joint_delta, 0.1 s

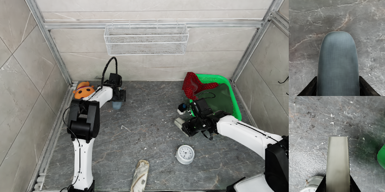R joints 25 85 52 -31 -5 -8, 309 -150 104, 36 26 -90, 55 -84 -2, 29. L joints -10 128 99 -30 -5 -9, 547 225 65, 50 0 -86, 0 -100 0, 61. Camera -118 61 860, 65 0 -76, -1 -100 -1

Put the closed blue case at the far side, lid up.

R513619631545518532471 L548606669445549581459
